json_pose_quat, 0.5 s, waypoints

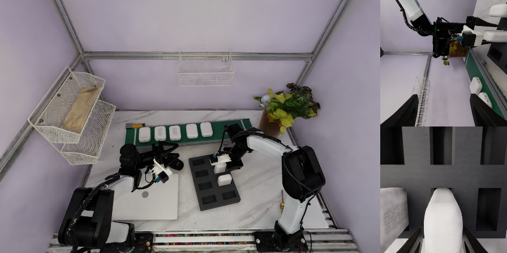R 310 -119 65, -6 29 -95, 98 21 0, 48. L 296 114 227, 30 -95 0, -1 0 -100, 64. Camera -119 70 887, 64 -2 -77, -2 -100 1
{"right": {"position": [0.310, -0.119, 0.065], "rotation": [0.118, -0.622, -0.768, -0.095], "gripper": 0.048}, "left": {"position": [0.296, 0.114, 0.227], "rotation": [0.103, -0.111, 0.699, -0.699], "gripper": 0.064}}

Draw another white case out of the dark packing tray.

{"right": {"position": [0.311, -0.115, 0.061], "rotation": [0.117, -0.626, -0.765, -0.097], "gripper": 0.047}, "left": {"rotation": [0.099, -0.109, 0.700, -0.699], "gripper": 0.065}}
